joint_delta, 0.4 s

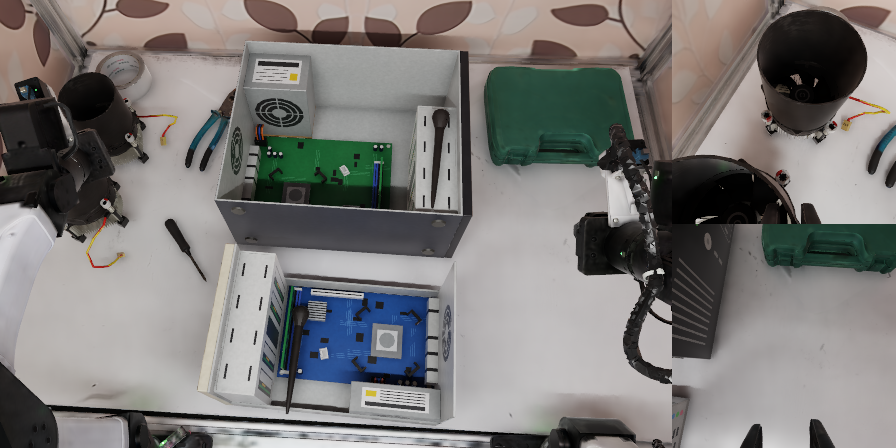R joints -2 60 65 -60 -2 -3, 267 -307 228, 57 3 -82, 4 -100 -1, 24. L joints 8 86 67 -27 -9 -10, 416 397 187, 67 26 -70, 38 -93 1, 10. Camera -3 1 857, 41 2 -91, 0 -100 -2

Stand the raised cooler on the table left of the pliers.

R500500500500500500501 L505528461569468489490
